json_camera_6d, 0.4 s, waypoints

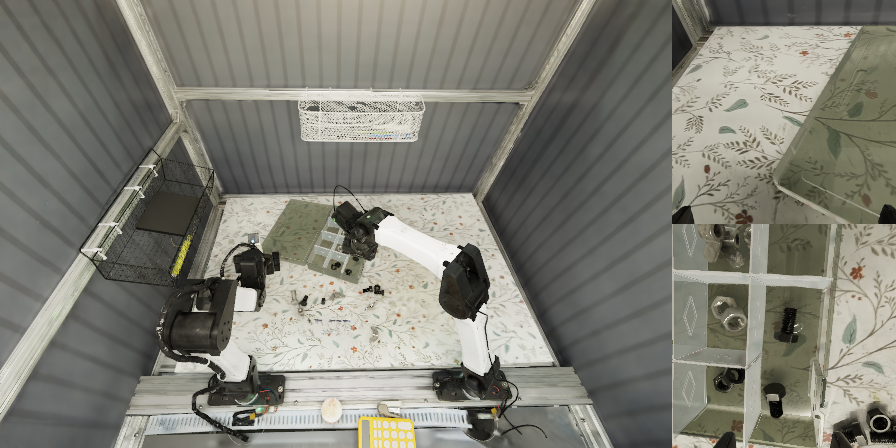R 71 90 897, -2 34 94, 96 28 -8, 47. L -268 101 947, -20 -42 88, 98 -8 19, 94. Camera 877, 0 -64 -77
{"right": {"position": [0.071, 0.090, 0.897], "rotation": [0.288, -0.900, 0.326, 0.957, 0.277, -0.082], "gripper": 0.047}, "left": {"position": [-0.268, 0.101, 0.947], "rotation": [0.007, -0.903, -0.429, 0.979, -0.082, 0.187], "gripper": 0.094}}

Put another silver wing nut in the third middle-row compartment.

{"right": {"position": [0.102, 0.231, 0.801], "rotation": [0.256, -0.852, 0.457, 0.966, 0.237, -0.100], "gripper": 0.054}, "left": {"position": [-0.268, 0.101, 0.947], "rotation": [0.006, -0.903, -0.430, 0.979, -0.083, 0.188], "gripper": 0.094}}
